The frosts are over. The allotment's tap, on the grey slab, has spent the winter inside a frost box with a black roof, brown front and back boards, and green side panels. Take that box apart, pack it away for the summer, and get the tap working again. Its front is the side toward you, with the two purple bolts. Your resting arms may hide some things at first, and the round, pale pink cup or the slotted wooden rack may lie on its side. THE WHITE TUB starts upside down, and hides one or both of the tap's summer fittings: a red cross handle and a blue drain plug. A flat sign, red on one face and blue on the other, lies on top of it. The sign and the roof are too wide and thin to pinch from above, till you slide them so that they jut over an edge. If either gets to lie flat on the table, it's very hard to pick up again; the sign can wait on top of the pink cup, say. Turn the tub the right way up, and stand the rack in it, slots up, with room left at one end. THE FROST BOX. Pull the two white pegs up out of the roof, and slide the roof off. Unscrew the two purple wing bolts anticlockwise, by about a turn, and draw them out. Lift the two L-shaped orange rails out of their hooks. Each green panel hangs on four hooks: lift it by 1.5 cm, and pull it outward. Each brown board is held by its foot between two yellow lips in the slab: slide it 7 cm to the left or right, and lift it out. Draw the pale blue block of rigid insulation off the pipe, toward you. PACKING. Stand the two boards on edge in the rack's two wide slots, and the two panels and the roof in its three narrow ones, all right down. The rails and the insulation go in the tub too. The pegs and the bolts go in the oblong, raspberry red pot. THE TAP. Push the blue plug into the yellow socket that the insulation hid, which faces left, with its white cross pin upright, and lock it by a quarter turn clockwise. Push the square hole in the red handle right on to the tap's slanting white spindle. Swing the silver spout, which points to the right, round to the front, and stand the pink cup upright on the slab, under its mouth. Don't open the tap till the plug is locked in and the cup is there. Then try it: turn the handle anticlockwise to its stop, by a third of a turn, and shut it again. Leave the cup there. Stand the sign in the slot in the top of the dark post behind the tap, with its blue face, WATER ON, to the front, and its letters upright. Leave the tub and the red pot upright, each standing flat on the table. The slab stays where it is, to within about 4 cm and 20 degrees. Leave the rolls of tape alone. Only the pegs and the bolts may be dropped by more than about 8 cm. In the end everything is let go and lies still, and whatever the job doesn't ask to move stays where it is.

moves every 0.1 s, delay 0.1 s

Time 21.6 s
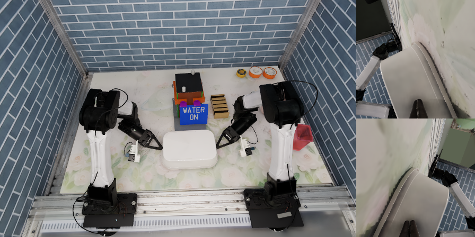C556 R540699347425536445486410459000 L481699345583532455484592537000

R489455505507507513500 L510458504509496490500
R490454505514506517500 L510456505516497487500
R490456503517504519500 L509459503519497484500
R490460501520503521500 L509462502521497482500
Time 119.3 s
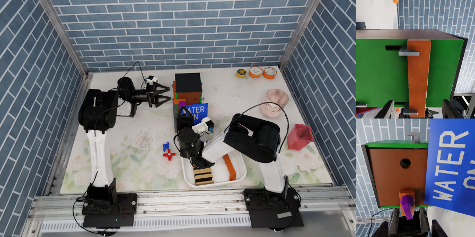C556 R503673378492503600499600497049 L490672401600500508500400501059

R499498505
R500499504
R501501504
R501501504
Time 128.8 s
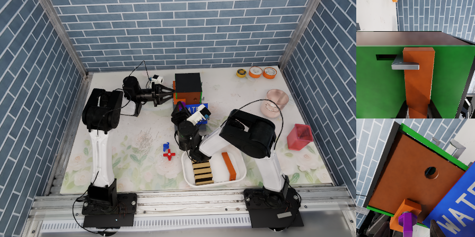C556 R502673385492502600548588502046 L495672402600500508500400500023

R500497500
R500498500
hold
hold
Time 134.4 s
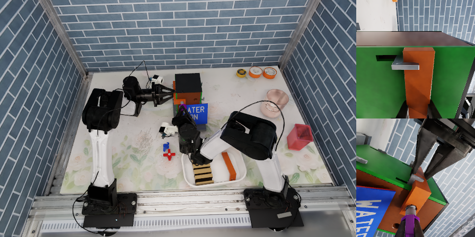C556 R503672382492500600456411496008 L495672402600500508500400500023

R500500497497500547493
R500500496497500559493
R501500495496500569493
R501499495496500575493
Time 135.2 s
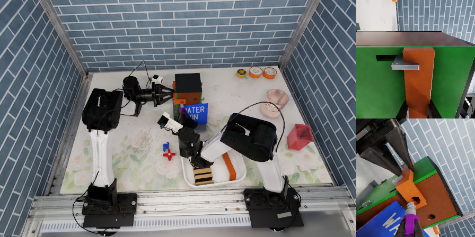C556 R504674378493502600567426506008 L495672402600500508500400500023

R502493494498501576493
R502491492498501571493
R501490492499501558493
R501490494499501547493
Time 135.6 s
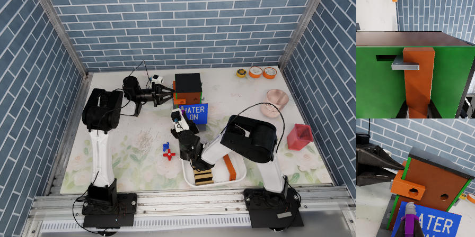C556 R504675376492503600596474508008 L495672402600500508500400500023

R501490497500502535493
R502491498500502525493
R502492500501502517493
R501493500501501511493
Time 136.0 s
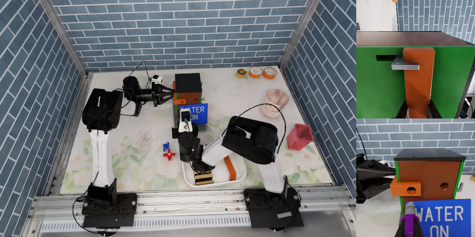C556 R504674374492503600600506508008 L495672402600500508500400500023

R501493501501501508493
R501493501501501506493
R501493501501501505493
R501493501501501504493
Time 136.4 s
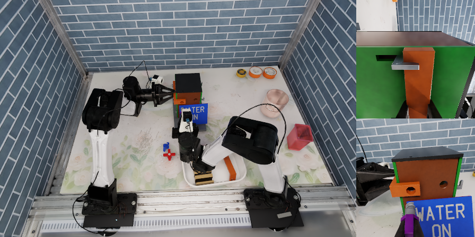C556 R504674374492502600599509507008 L495672402600500508500400500023

R501494501501501504493
R500495501501501503493
R500497501
R500498501
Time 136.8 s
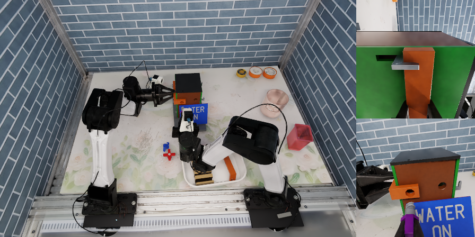C556 R504673374493502600599512506008 L495672402600500508500400500023

R499498501
hold
hold
hold
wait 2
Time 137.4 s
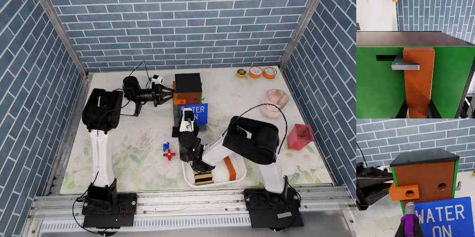C556 R504673374493501600599513506008 L495672402600500508500400500023

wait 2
L500493500
L500486500
L500481500
L500476500
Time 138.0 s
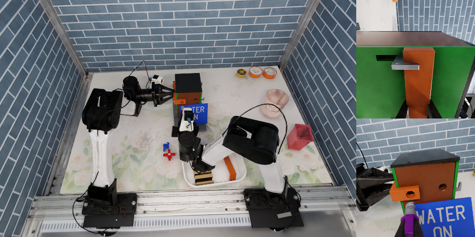C556 R504672374493501600599513506008 L495671402600500508500400502023

L500478500
L500479500505500500490
L500480500506500499490
L500480501507500499490
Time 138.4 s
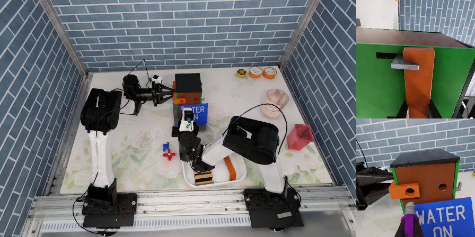C556 R504672374493501600599513506008 L495671402600501508501400506023

L501481501507500499490
L501481501508500499490
L501481501508500499490
L500482501508500499490
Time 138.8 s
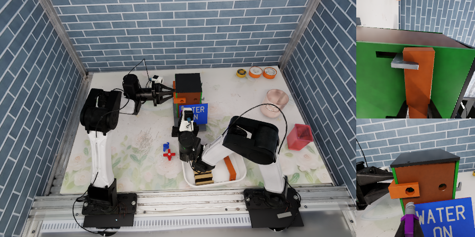C556 R504672374493501600599513506008 L495670402600502508501400508023

L500483501509500499490
L500484501509500499490
L500487501508500499490
L500493501506500499490
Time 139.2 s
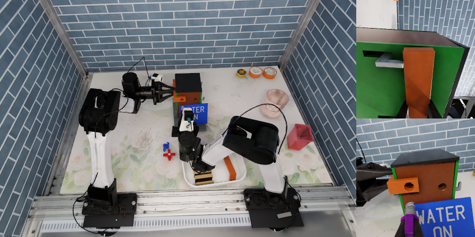C556 R504672374493501600599513506008 L495667402600501508501400504023

L500498500504500499490
hold
hold
L500503500
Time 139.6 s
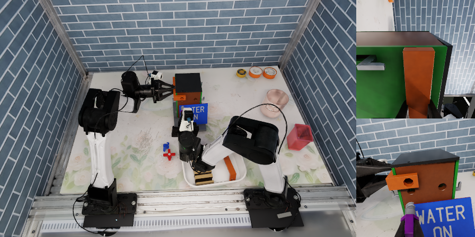C556 R504672374493501600599513506008 L496665402600500508500400499023

L500504500
L500505500
L500505500
L500505500
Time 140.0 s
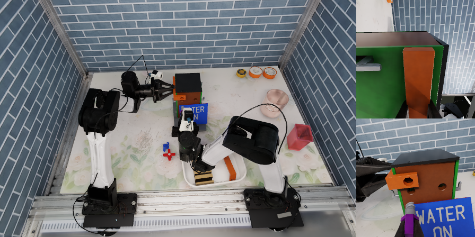C556 R504672374493501600599513506008 L496665402600500508500400499023

L500505500
L500505500
L500505500
L500504500
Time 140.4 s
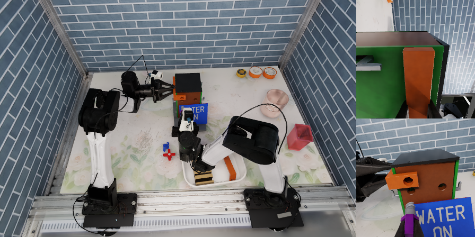C556 R504672374493501600599513506008 L496665402600500508500400499023

L500504500
R511503499498500496493 L491508494494501502490
R522505498497501493493 L482511488490502503490
R547507495494502488493 L473504475486501504490
R567505493492504485493 L465490466486499505490
R583505492489505483493 L469482460484498506490
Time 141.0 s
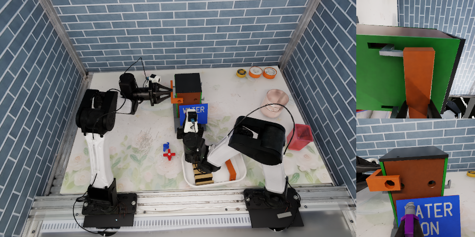C556 R516674373496507600600503504008 L489667397600504509503401510023

R586507490487505482493 L477481460486499506490
R588513487483505482493 L488488459485500508490
R589520485479505481493 L493498458482500511490
R587521482476505482493 L497508453477499518490
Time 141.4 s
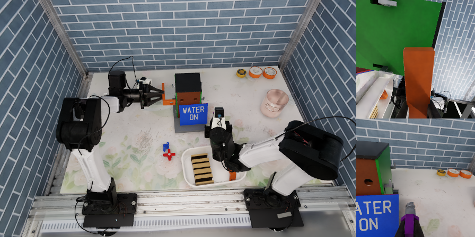C556 R546671371507517598599490495008 L484661387599512510510403522023

R583523479473505482493 L500511450475498525490
R578523475469505485493 L509510439476501535490
R574525473465505486493 L518511426476504543490
R572520472461505491493 L525513420479507550490
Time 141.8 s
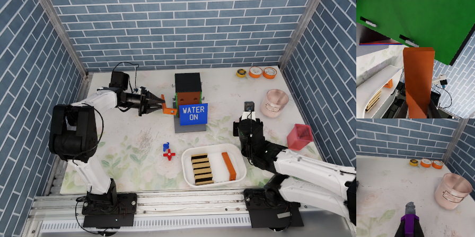C556 R574668367521533592597480485008 L488664374591541505535416542023

R568510472460506497493 L523515419482508554490
R568505471460508506493 L525516424488509555490
R566504470462509513493 L525516427493510555490
R569507471466514521493 L532517433497511551490
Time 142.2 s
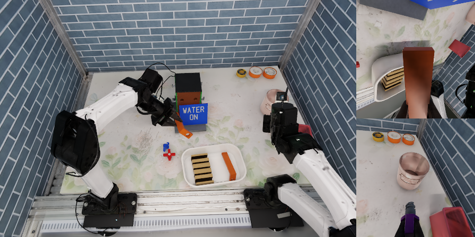C556 R604662361539559571592476470008 L505666351560579487577448537023

R570507474472517527493 L535521439499510548490
R555514481481517530493 L536523448501508542490
R542519488488517529493 L537520454503507537490
R511530495492510524493 L540516464504505527490
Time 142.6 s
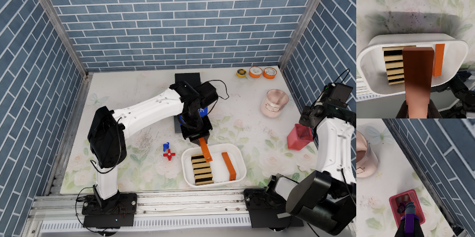C556 R629663355539581544585486449008 L526671335528594482595476521023

R492531500494506519493 L541513470505504521490
R484526502497503514493 L523515480503501517490
R485522501497503511493 L507518487501500516490
R488518499498502508493 L487516492499498516490
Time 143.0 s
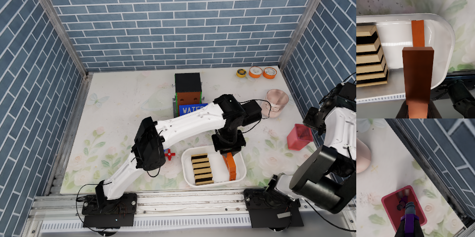C556 R631670355528589536582497443008 L548678325514598485599488512023

R490515498498501506493 L481513497498498514490
R492513498498500505493 L479506497498498511490
R493511499498500504493 L482501497499499509490
R493510499498500504493 L483500497499499508490
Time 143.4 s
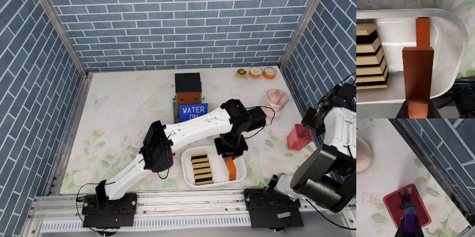C556 R630671355527590535582498442008 L547681326509598485599493513023

R493510498498500504493 L484500497499499508490
R494509498498500504493 L484500497499499507490
R496506498499500503493 L485500497498499507490
R498503499 L486500497498499506490
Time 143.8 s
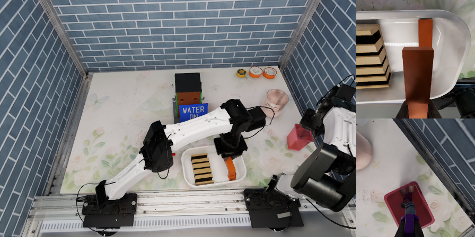C556 R629673355524591534582500442008 L546681326507599485599495513023

L489500497499499505490
L493500499499500503490
L496500500
L498500500
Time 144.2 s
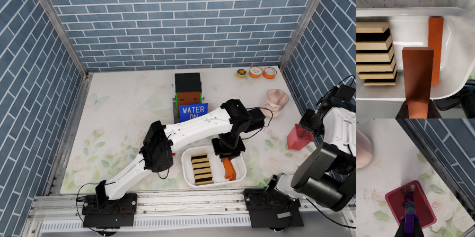C556 R628674355523591534582501442008 L543681325503599484599499514023

hold
hold
hold
L505509503501500497490
L511517505503500495490
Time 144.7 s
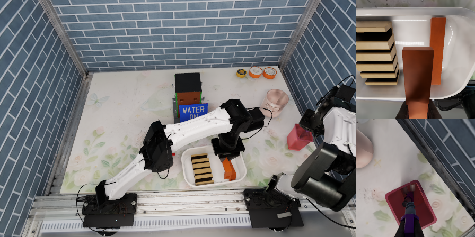C556 R628674355523591534582501442008 L543682325502599484599500514023

L510525505503500495490
L511521505504501493490
L509517505504501493490
L508512504504501493490
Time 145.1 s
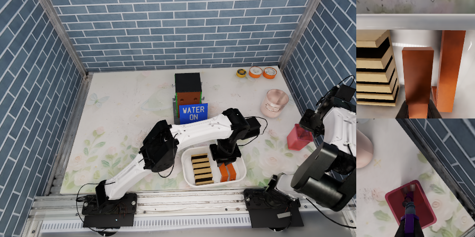C556 R628674355523591534582501442008 L541696325497598483599506514023

L508505503503501493490
L507500502503501494490
L507495502503501494490
L507495502502501495490
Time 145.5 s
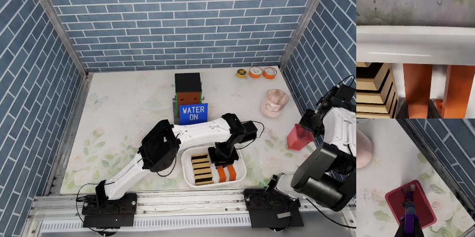C556 R628674355523591534582501442008 L541699325498599483599505514023

L507495502502501495490
L508495502502501495490
L507495502502501495490
L507495502502500495490
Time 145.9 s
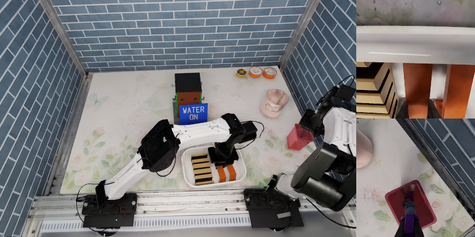C556 R628674355523591534582501442008 L541699325498599483599504514023

L507495502502500496490
L507495502502500496490
L504495501
L502495501
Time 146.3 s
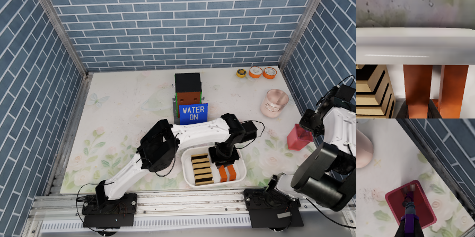C556 R628674355523591534582501442008 L543699326502599485599500513023

L499496499
L497496498
L497497498
L497498498
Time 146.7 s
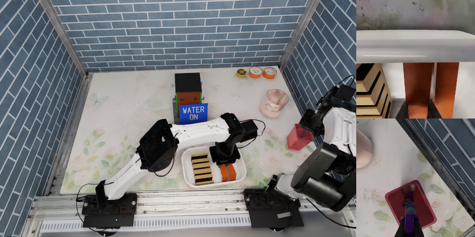C556 R628674355523591534582501442008 L543698326504599486599498513023

L496499498
L497500498
L497500499
L498500499
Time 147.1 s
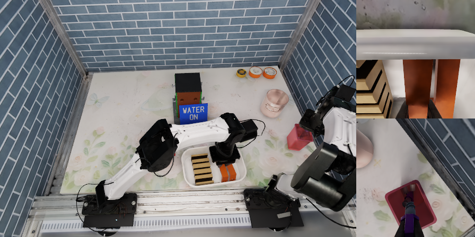C556 R628674355523591534582501442008 L543698326503599486599499513023

hold
hold
hold
hold
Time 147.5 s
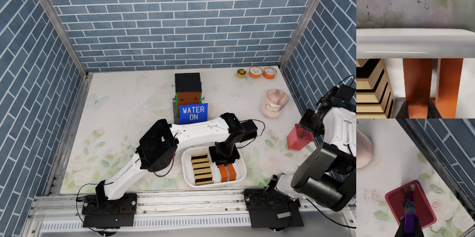C556 R628674355523591534582501442008 L542698326502599486599500513023

R499501499499500500514 L500500500500500500514
R499501498499500500514 L500500500500500500510
R497499497498499501524 L496489500499500502509
R496496496498499501514 L492479501499501503500
R484490496498493501510 L501464509502502496500
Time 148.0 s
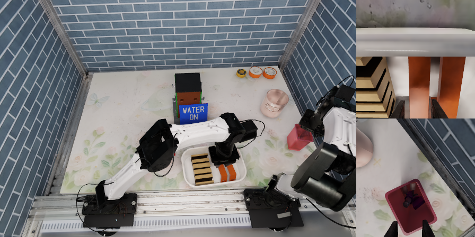C556 R628674354523592533582501442030 L542697325501599485599501513033

R472483498499488500500 L511457518505504489500
R450475501502478499509 L486461522508506488500
R434469502504471498507 L458467524510507489500
R422468503506466498511 L430474524512508491507
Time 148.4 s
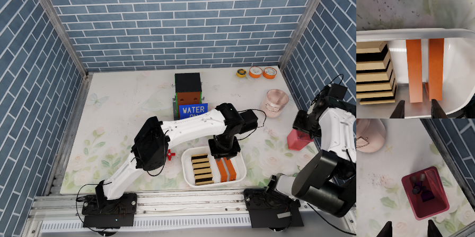C556 R617672353517593533589500455042 L539686328507599488599494511033

R418470502505464499508 L428475527515509489507
R422472502505465500510 L431479530518511489508
R428473502504468500506 L433481530519512491500
R445477502504476501506 L433482530520513494506
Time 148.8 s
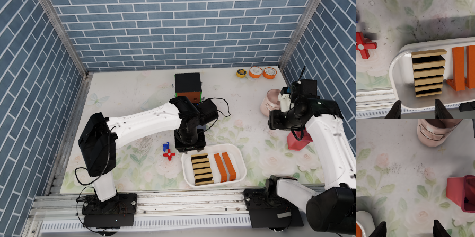C556 R587663354500591542600500501056 L505675333514599501599486505043

R459481501504483501500 L432482530521513496500
R475486501503491501500 L431482530522514499506
R483488502502494501500 L431481529523514502505
R490489503502497500500 L431480530523513505507
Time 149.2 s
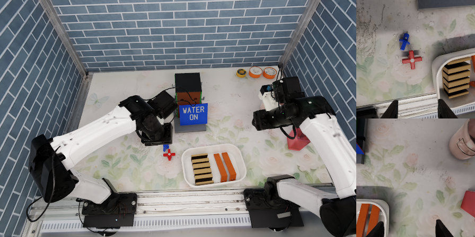C556 R577661354492590543598500518059 L483669339519597517598482497050

R496490503 L430481530522513507500
R498491502 L432482528519510510505
R499491502 L435484526517508512500
R499491503503501501500 L451488521513508511500
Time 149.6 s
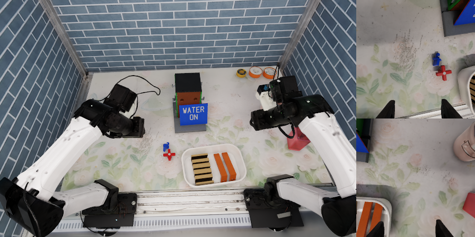C556 R575660354491590542598501520059 L455660346514591539599489491058

R499491503503501501500 L463492518510508510500
R499492503 L478496514506508508500
R500495502 L486498513505506506500
R500497501 L494499511504505503500
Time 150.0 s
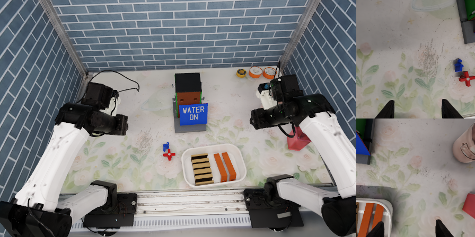C556 R575658354490589544598501519059 L444658348507589545599498489058

L499499511503504502500
L502499511503503501500
L502499511502503500500
L503499511502502500500
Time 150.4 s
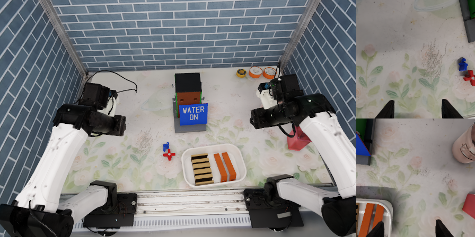C556 R575658354490589544598501519059 L443658348506589545599499487058

L503499511502502500500
L502499511
L502498510503501500500
L502497507
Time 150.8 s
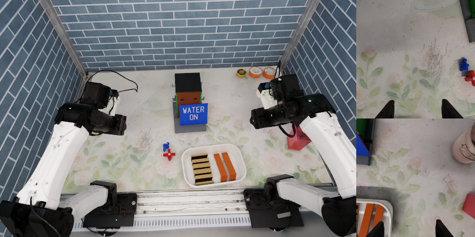C556 R575658354490589544598501519059 L443658349506589545599500486058

L501497504
L501498502
hold
hold
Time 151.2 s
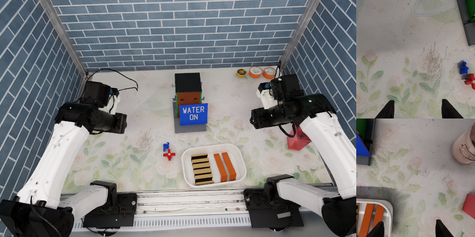C556 R575658354490589544598501519059 L443658351507588547599500486058

hold
R489499507500490502500 L508493514509509501500
R479498513500481504500 L517486528519517503500
R466498526499468507500 L531484538529529506500
R457500537499459509500 L542485540534538509500
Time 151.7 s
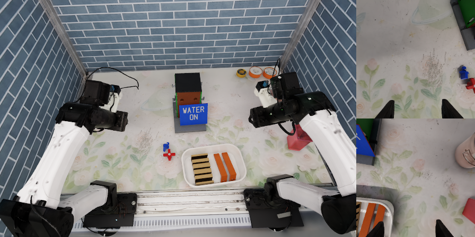C556 R571657357483589542595503531059 L446656357510582557596506474058

R448500548501451512500 L549485541540543513493
R443500554503446515500 L552481544545544516493
R440497557507444519495 L554477543550543518491
R438496557510443523495 L554471543554541519495
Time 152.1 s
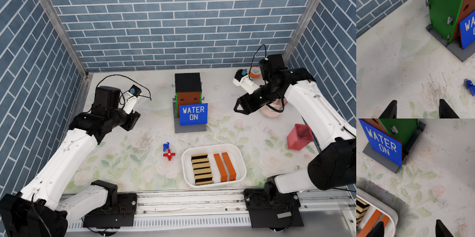C556 R555657376457587526570513570057 L460657368528563573575533443049

R440496556513447526495 L553469542557538521493
R442497554515450528500 L553468540559535521495
R449499546514458526500 L552470535561532522493
R455501540513464525500 L551471531562529522495
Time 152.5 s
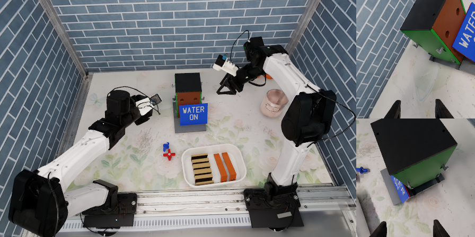C556 R538657399431571511526510596053 L474657381546536581540573445040

R466501526510473521500 L547479528558525521493
R473502516507479518500 L544485526553522520495
R480503505502485513500 L536487520545517515495
R484504502500489510500 L530485514538514512500
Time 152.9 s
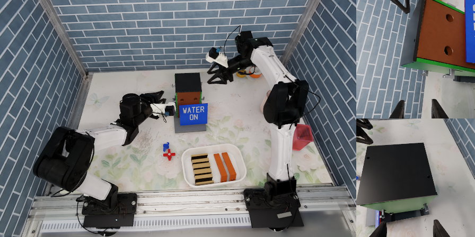C556 R530656411419559505505498600053 L486664391559516579509596473033

R488507497497492508500 L523477509530510506500
R492509493494494506500 L518474506523508503500
R495511492493496505500 L512478502516505501500
R495511493493497504500 L508485499510504500500
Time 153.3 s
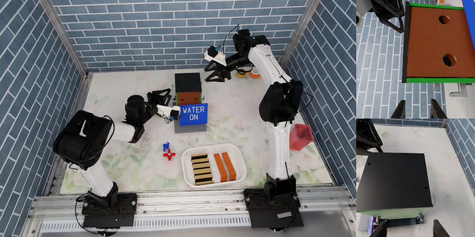C556 R528655412417556503500494600053 L491661395564504577500600494032

R495512492492497504500 L506491498506503499500
R496512493492497504500 L506494498504503499500
R496512494493498503500 L506496498502503499500
R498509496495499502500 L505496498502502499500
